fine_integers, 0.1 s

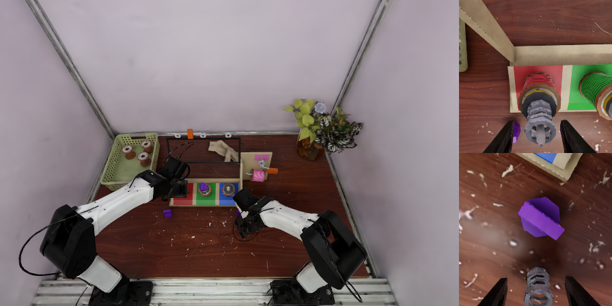R 221 -137 29, 17 9 -98, 44 -90 -1, 60. L 341 145 120, 46 0 -89, -2 -100 -1, 48. Camera -112 -68 900, 63 0 -77, -1 -100 -1
22107,-13712,2936,-29995,-6959,-2820,5953,34128,14504,11961,-30447,338,-7424,4850

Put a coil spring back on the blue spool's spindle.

21555,-14168,2057,-30083,-7065,-2474,5988,32752,15029,15530,-30457,3002,-7070,4996
